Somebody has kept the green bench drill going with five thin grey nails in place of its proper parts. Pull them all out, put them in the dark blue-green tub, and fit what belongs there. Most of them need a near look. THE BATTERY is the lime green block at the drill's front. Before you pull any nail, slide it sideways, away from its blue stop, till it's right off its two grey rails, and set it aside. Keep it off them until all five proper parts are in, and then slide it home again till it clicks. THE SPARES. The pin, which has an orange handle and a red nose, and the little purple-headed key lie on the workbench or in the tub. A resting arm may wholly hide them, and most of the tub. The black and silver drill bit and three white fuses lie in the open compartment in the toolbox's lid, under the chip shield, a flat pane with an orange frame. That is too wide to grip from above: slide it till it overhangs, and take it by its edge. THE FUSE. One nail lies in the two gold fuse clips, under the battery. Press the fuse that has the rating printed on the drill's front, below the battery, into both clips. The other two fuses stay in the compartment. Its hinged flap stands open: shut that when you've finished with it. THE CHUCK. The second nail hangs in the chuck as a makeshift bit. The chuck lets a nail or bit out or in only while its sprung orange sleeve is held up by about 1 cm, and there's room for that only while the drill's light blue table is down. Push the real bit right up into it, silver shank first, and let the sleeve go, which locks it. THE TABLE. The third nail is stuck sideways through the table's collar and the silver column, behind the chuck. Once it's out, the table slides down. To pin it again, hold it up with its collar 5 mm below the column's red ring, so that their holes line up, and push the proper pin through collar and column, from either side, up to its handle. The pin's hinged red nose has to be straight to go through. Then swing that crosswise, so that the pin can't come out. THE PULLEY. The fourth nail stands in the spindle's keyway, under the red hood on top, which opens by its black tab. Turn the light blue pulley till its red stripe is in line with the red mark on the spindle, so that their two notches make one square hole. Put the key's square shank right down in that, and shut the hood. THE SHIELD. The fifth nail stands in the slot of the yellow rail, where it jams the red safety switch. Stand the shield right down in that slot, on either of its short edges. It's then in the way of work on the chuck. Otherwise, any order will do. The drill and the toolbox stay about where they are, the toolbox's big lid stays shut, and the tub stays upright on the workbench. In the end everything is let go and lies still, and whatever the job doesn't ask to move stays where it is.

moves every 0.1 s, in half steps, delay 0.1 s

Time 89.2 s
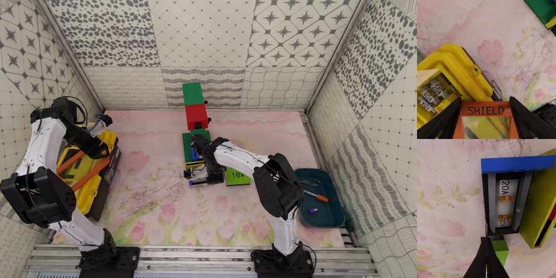C553 R510704354499599510492490599002 L399672367516596522579501439079

R580456504514508505499 L493512456492504501500
R589454506514510503499 L493512456490504501500
R591452508516510503499 L493514462488504501500
R587452510516510503499 L492514470488502501500
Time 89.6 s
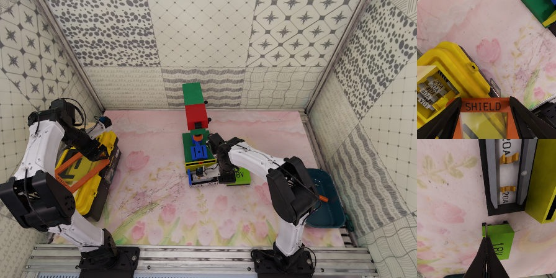C553 R524703353500599511498489599002 L399671365517596522578501437079

R589454508516508503499 L492514476490502503500
R591456508516508503499 L490514477490500503500
R591460506516508501499 L490514477490500503500
R589460506516506501499 L492514476490500501500
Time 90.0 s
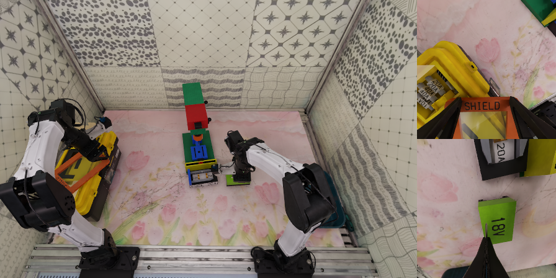C553 R539702353501599513507487599002 L399671364517596522578501437079

R586462504516506501499 L493514478490500503500
R588462504516506499499 L497512484492500501500
R558464502514502501499 L497512486492500503500
R556464502514502499499 L497512488492500503500
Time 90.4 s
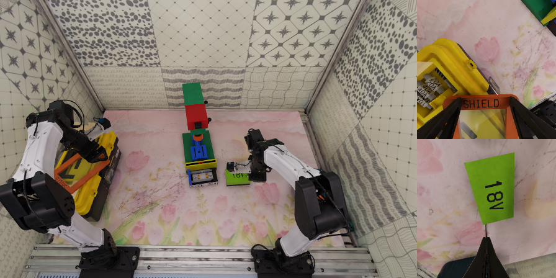C553 R554700354502599515514485598002 L398672363517596522578500437079

R564466502514502499499 L497510490492500501500
R580466499514506499499 L497510490492500501500
R560466500514504501499 L497510490492500501500
R556466500514502501499 L497510490492500501500
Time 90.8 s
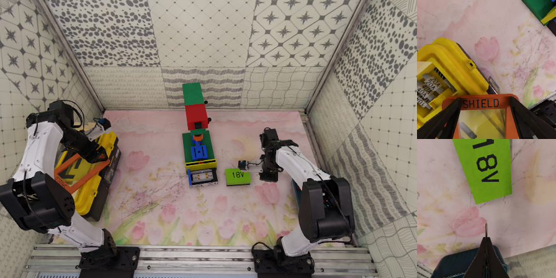C553 R565700354505599516520483597002 L398672363517596522578501437079

R560466500512502501499 L497508490492500501500
R576466499512504499499 L497508490492500501500
R558466500512502499499 L497510490492500501500
R554466500514500499499 L497510490492500501500
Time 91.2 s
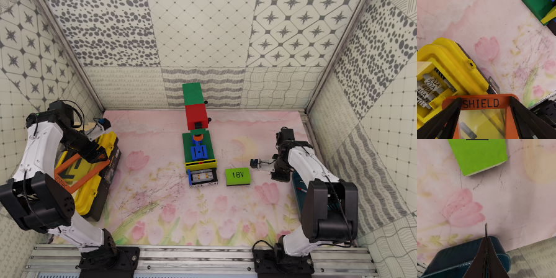C553 R577699354505599516525483595002 L398672363517596522578501437079

R560464502516502499499 L497510490492500501500
R576462503516504499499 L497508490492500501500
R558462504514502497499 L497508490492500501500
R555460508516500497499 L497510490492500501500
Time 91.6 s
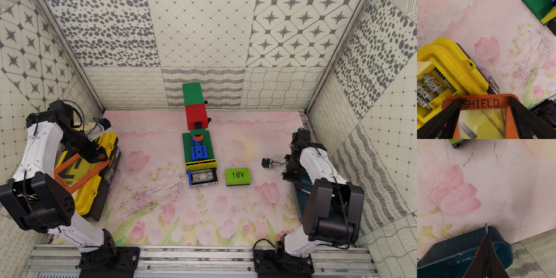C553 R588699352506598517530482594002 L398672363517596522578501437079

R561460512516502495499 L497508490492500501500
R579458515516506495499 L497508490492500501500
R563462514514504495499 L497510490492500501500
R559468514514502495499 L497510490492500501500
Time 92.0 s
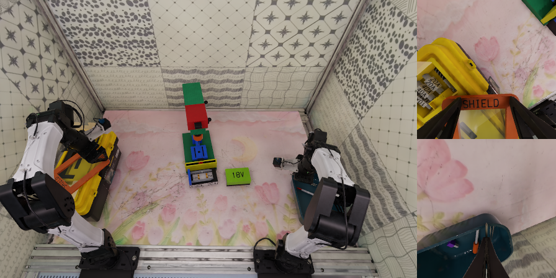C553 R598697353508598519535479591002 L398672363517596522578501437079

R563472512512502497499 L497508490492500501500
R571472511512504497499 L497508490492500501500
R567498511514504495499 L497510490492500501500
R545522513514500495499 L497508490492500501500
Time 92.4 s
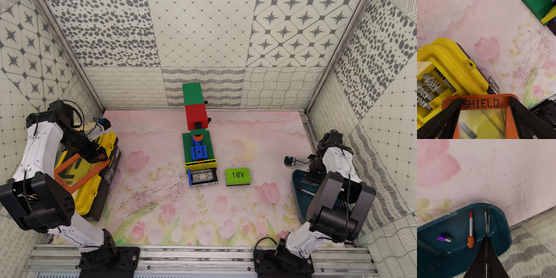C553 R609699353509598520539478589002 L398672363517596522578501437079

R523520512512496495499 L497510490492500501500
R509528509508496495499 L497508490492500501500
R505524510510498495499 L497508490492500501500
R503524508510498495499 L497510490492500501500
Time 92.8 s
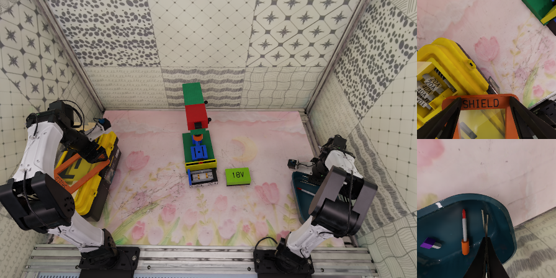C553 R611706353509597521538477589002 L398672363517596522577501437079

R503522508510498495499 L497510490492500501500
R505512510510498495499 L497508490492500501500
R505500512510498495499 L497510490492500501500
R503498510510498495499 L497510490492500501500
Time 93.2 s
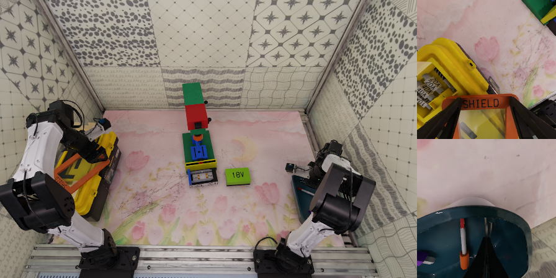C553 R611712353509597522538477589002 L398672363517596522577501437079

R503498508508498497499 L497510490492500501500
R500500504506498498499 L497510490492500501500
R500500504506498498499 L497510490492500501500
R500500504506498498499 L497508490492500501500
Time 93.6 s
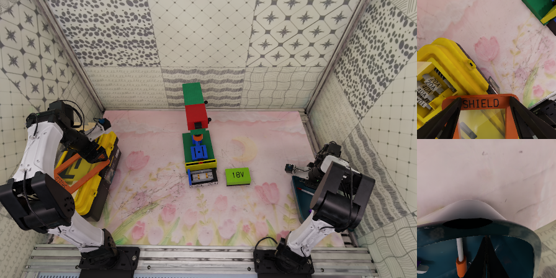C553 R611715354509597522538476589002 L398672363517596522577501437079

R500496504506498498499 L497508490492500501500
R500490504506498498499 L497510490492500501500
R498488502506498498499 L497508490492500501500
R500486500 L497508490492500501500
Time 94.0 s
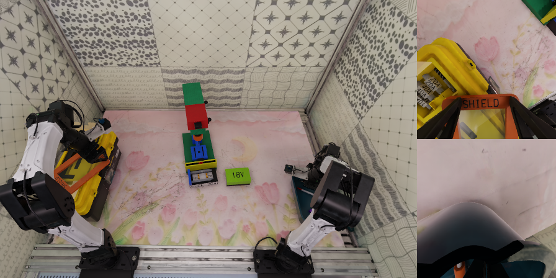C553 R611716354509597523538475589002 L398672363517596522577501437079

R500486498 L497510490492500501500
R500486498504500496515 L497508490492500501500
R502486498504500496515 L497510490492500501500
R504484498502500496511 L497510490492500501500
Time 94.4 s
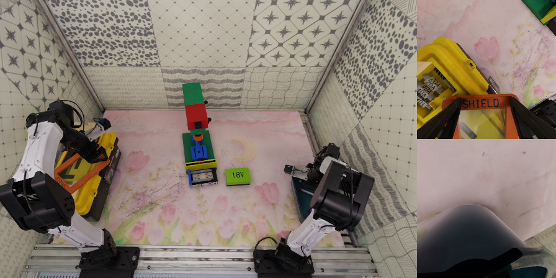C553 R611716354509597524538474589015 L398672363517596522577501437079

R504484500 L497510490492500501500
R504486502 L497510490492500501500
R502490502 L497508490492498501500
R500494502 L497508490492498501500
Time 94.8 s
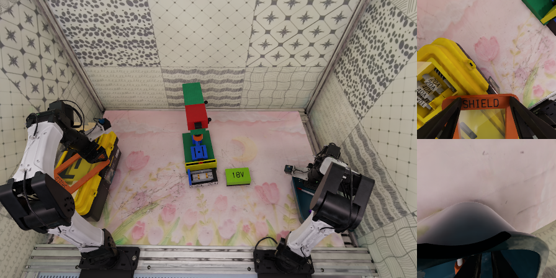C553 R611715354510596525537473589015 L398672363517596522577501437079

L497510490492500501500
L497510490492500501500
R502496504 L497510490492498501500
R502496504 L497508490492498501500
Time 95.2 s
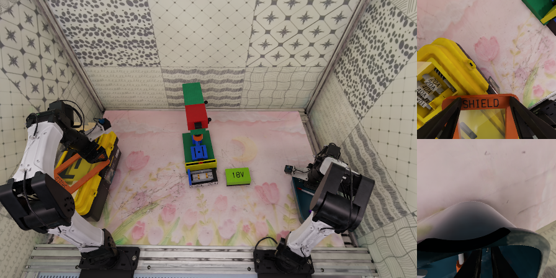C553 R611715353510597524537474589015 L398672363517596522577501437079

R502496506 L497510490492498501500
R502496506 L497510490492500501500
R502496504 L497508490492498501500
L497510490492498501500
L497510490492500501500
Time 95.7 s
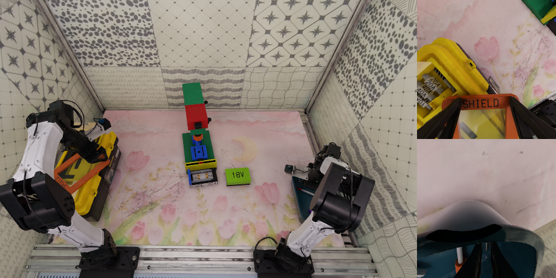C553 R611715354510596524537474589015 L398672363517596522577501437079

L497510490492500501500
L497508490492498501500
L497508490492498501500
R500480500 L499502492492500501500
R500462500 L502496494492500501500
R500442502 L504474498494500500500
R498436498 L509454507
R493430492 L522442527508500495500
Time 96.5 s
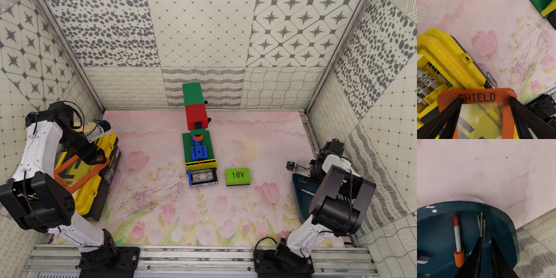C553 R612706356512595527537470588015 L397671359515598513577497437079

R489426487494500504500 L535438542519500491500
R487436485494500504500 L541448543521498489500
R467446488495498512500 L564464550531498478500
R449456491495496520500 L586474558542498469500
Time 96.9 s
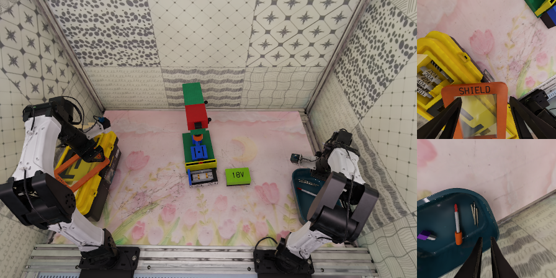C553 R612693356512595528537469588015 L400666359516598513577496436079

R452472495495496520500 L584476556544498469500
R430486505500496528500 L591466564552498468495
R412498510502496536500 L591458574560496466495
R413502514502496536500 L587458572556496466500
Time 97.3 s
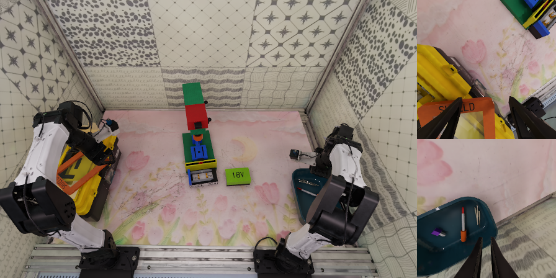C553 R605689357502596528537473589015 L411671359525595520576493435075

R407500518505496538500 L591456576558498464500
R405498523507496542500 L594450580560498462500
R411498522509498539500 L591450574558500464500
R407500522509498541500 L595444576560500462500
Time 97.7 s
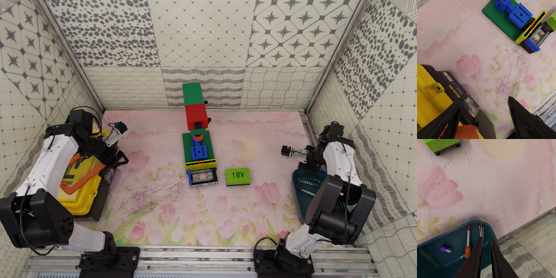C553 R593689360487594532538475589015 L422675361535588531576493435075

R401502523507496544500 L598438577561500460500
R405504517505496540500 L593436574559500460500
R403506519505496542500 L595432574559502460494
R401506519507496544500 L599426575563502458494
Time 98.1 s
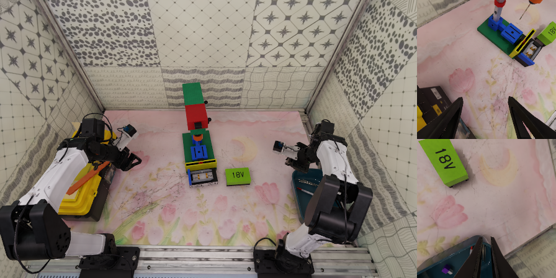C553 R580688363471589535540478589015 L432678364543580543576494436072

R409506518507498542500 L595424570559504460500
R405504521507496544500 L597418568561504458500
R403502525507496546500 L599412569565504455500
R411502522507496542500 L595410564561504456500
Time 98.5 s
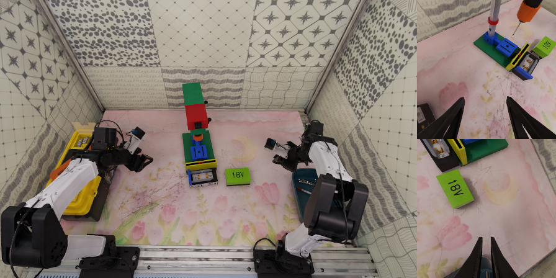C553 R568688367455581537541481589015 L443682368550569553576495435069

R407504522507496544500 L598404561563504456500
R403504525505496546500 L601398563565504453500
R411504522505496542500 L594402558561504456500
R410504526505496544500 L592408558561504456494
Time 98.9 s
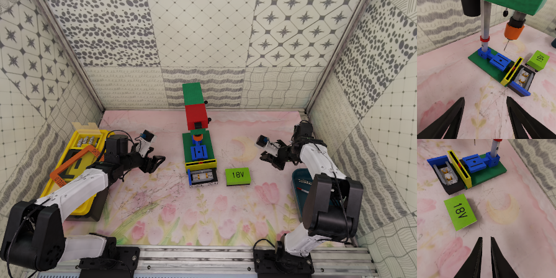C553 R555687370441571540541484590015 L455684370558554561574495433069

R408506526505496546500 L594408558561502454494
R413510524503496542500 L588406552559504456500
R411508524505494544500 L583400546559504456500
R410504528505494544500 L579392545559502456500
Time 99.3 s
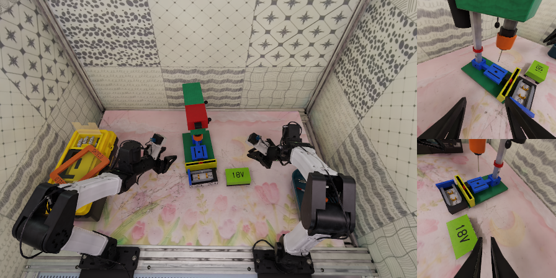C553 R542687373430558541542488590015 L465687375562540567574496433064

R418502526505494542500 L573392535555504458500
R414500526507494542500 L570396529551504460500
R412498526509494543500 L564396526551504460500
R419498524507494540500 L560402520548506463500
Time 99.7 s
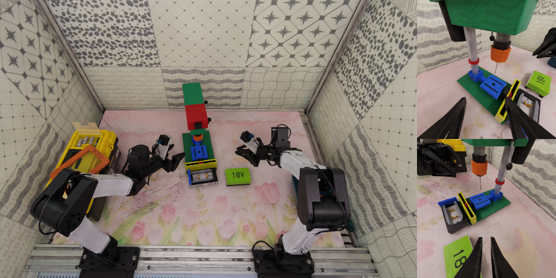C553 R530687377420544541542492590015 L474686378565526572574498433064

R415496524509492541500 L555406516544506463500
R416492526511492541500 L553402514544506463500
R421492521511492539500 L551404513542508465500
R425492517509494537500 L551404511540508467500
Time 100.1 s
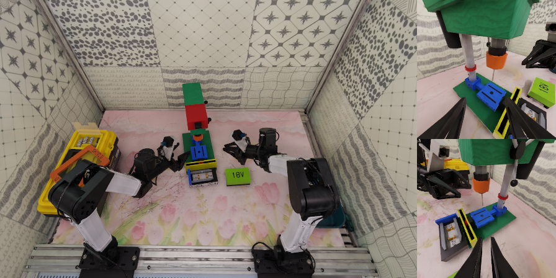C553 R517688381412528540540497591015 L479688380566517573575499433064

R435488515510496535500 L547400511538508467500
R443488512510496531500 L547398511538508467500
R451492509510496527500 L543402509536510469500
R464492508509498521500 L538406505534510472500
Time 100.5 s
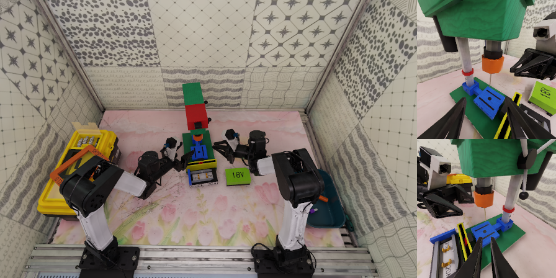C553 R507688383409514538538500592015 L482687381566511574575500434064

R471490510509500517505 L532408504530510472500
R475488512509500515505 L530408502528510474500
R477492512509500513500 L530412502528510476500
R477500510507500512500 L530414500526510476500
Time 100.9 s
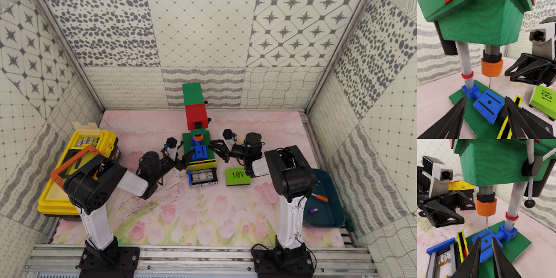C553 R503686384407506537537500593020 L482686381566508575575500434064

R478504507505502512500 L530416500526510476500
R478506507503502512500 L524424498523508478500
R482506507503502510500 L514442497519506485500
R488506507502502506500 L508458495515506489500
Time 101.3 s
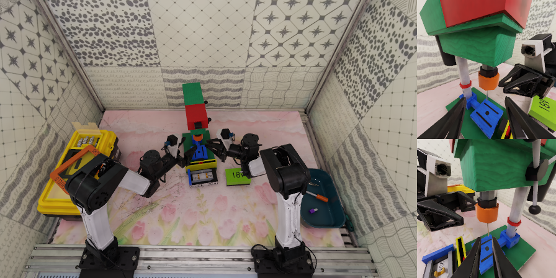C553 R500685385407502536536501593020 L485679382568499574574499432064

R494506504 L504470496512504493500
R496508502 L504480496508502495500
R496510502 L502490498
R496510502 L500496498
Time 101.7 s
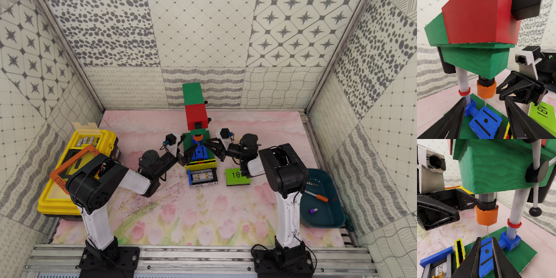C553 R500685386407501537537501593020 L486676382569493572573500431064

R496510500
R498508500
L498504500
hold
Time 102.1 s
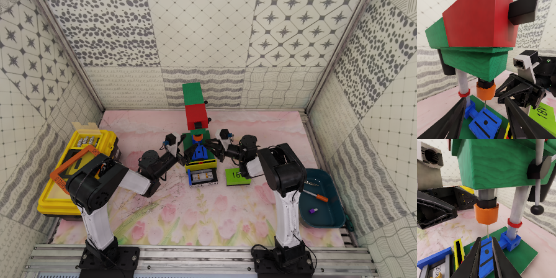C553 R499686386407500537537500593020 L486675382569492572573500431064

hold
R500504500
R500504500
R500504500
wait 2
R490502505 L509506511502500500500
R479502509 L520506523504500496500
R469502512 L528506532506500494500
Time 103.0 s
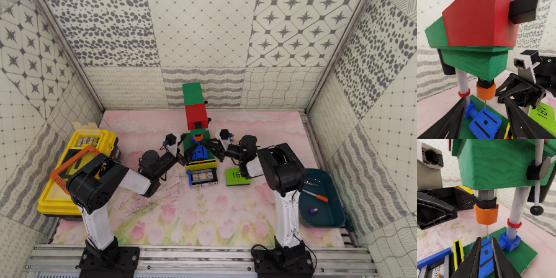C553 R498686386407499537537500593020 L487676383569493572573500431064

R465502514 L532500532509500491500
R467502516 L530490530511500491500
R467504518 L528488532513500489500
R479504513 L518486523509500491500
